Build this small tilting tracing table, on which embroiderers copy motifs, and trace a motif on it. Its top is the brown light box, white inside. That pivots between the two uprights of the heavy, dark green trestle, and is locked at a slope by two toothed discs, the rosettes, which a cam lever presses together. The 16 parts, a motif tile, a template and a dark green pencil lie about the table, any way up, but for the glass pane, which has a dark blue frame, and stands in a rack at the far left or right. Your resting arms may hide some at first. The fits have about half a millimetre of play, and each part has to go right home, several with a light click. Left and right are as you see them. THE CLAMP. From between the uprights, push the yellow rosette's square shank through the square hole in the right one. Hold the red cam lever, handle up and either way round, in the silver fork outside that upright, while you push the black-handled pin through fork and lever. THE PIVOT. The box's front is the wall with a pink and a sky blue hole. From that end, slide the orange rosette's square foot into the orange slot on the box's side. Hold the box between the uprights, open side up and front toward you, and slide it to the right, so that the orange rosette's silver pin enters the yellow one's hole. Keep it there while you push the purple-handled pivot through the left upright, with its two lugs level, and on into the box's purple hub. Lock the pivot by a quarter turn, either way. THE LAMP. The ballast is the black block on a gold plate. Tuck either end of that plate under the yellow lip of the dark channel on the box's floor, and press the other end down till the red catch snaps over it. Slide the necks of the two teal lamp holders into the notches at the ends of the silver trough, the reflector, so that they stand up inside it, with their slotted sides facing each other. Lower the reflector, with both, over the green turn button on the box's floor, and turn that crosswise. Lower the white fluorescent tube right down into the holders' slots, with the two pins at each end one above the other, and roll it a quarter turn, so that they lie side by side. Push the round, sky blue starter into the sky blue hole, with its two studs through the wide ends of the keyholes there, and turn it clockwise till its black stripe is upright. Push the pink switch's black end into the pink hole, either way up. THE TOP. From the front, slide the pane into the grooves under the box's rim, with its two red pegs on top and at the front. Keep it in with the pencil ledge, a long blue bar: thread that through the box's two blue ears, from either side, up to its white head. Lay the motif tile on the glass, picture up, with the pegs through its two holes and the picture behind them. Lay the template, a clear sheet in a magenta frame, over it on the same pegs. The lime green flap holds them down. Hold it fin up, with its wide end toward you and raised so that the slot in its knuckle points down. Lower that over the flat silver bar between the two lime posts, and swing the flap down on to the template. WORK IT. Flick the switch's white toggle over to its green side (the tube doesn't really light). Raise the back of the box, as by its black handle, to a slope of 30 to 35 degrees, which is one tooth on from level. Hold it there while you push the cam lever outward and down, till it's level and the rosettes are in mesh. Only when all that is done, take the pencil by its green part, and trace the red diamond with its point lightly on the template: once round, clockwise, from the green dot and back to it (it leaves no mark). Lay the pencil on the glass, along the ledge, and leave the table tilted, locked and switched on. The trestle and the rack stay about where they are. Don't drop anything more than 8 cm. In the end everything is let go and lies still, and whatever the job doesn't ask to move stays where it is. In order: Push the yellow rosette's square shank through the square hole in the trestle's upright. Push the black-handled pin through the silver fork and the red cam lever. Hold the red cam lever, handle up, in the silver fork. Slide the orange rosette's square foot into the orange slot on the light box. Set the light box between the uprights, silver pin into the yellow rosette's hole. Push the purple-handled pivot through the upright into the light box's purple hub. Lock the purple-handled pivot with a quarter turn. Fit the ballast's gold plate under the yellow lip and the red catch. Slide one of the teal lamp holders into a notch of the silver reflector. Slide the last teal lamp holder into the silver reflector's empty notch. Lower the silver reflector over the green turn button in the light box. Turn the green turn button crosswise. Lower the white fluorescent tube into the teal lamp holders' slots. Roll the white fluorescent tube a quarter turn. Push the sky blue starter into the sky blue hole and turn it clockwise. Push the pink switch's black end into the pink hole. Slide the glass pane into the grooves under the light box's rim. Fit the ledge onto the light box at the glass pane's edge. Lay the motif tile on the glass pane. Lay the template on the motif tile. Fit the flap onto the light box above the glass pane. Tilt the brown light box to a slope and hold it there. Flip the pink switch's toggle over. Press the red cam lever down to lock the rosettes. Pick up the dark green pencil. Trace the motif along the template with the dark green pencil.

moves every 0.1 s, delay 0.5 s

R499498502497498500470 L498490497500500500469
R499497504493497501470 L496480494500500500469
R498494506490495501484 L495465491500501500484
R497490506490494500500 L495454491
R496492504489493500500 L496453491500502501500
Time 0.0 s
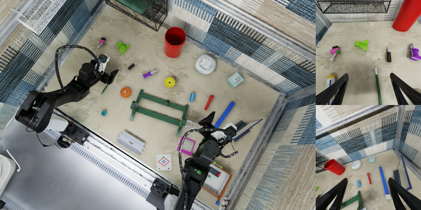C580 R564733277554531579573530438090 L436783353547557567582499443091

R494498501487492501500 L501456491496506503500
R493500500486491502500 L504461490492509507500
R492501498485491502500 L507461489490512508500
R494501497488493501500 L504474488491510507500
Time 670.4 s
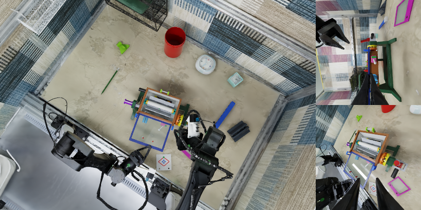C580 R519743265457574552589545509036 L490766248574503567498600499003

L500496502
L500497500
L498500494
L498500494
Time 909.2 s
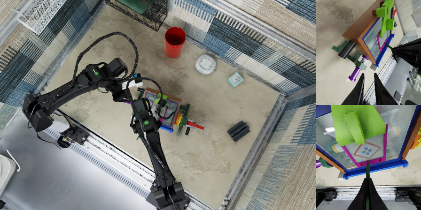C580 R490761277509598516581502441007 L469755301552579466526447419021

R496491519507501501495
R496492518507501501495
R497492518507501500495
R497492517507501500495
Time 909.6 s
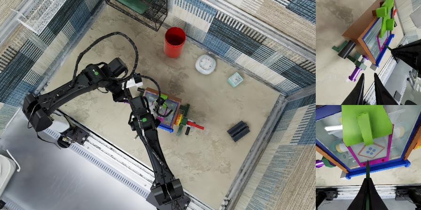C580 R488761278509598515581501442007 L469755301552579466526447419021

R498492517507500500495
R499493516507500500495
R500493515506501500495
R501495511505501500495
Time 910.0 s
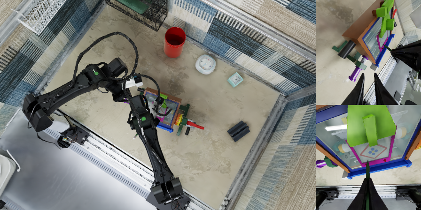C580 R488761279509598515581501442007 L469755301552579466526447419021

R502496507504501499495
R504498503
R504499502
R504499502
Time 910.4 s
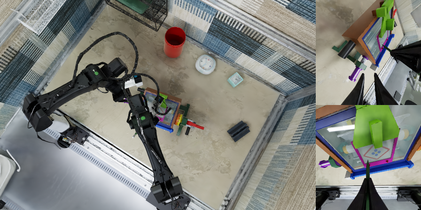C580 R487760280508598517581503442007 L469755301552579466526447419021

R504499502
R504499501
R503499501
R502499500
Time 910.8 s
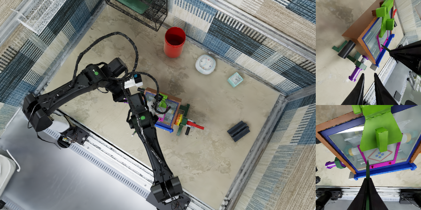C580 R486759282507598520581506442007 L469755301552579466526447419021

hold
hold
hold
hold
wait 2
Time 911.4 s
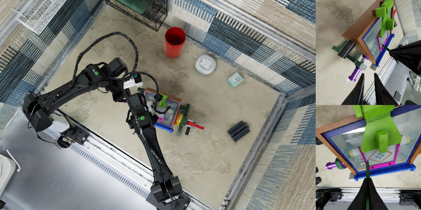C580 R486759283509597521581505442007 L469755301552579466526447419021

hold
hold
hold
hold
hold
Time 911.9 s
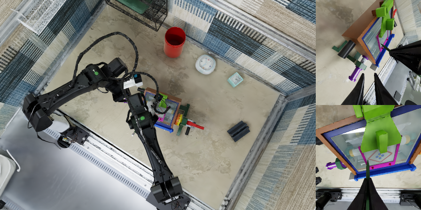C580 R486759283509597522581506442007 L469755301552579466526447419021

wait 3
R501500498
R502500498
R503500498
R504499498
R505499499
R507499499498499500495
R508498499
R509498499
R510497500
R512497500
R512496500
